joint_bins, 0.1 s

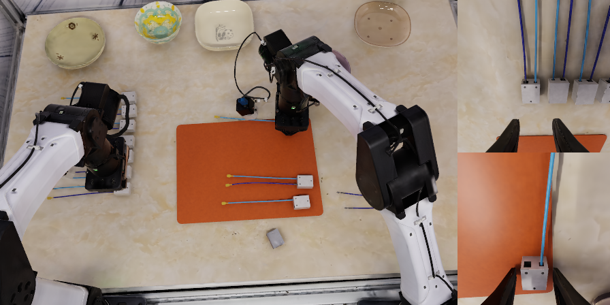R joints 28 139 117 -71 0 -60, 409 -89 19, -1 -2 -100, 100 -5 -1, 42. L joints -7 92 60 -60 0 -100, 263 269 68, 0 -1 -100, 100 3 0, 33. Camera 6 12 853, 37 4 -93, 1 -100 -4

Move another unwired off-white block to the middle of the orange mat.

128 128 128 128 128 128 52 128 128 128 128 128 128 87
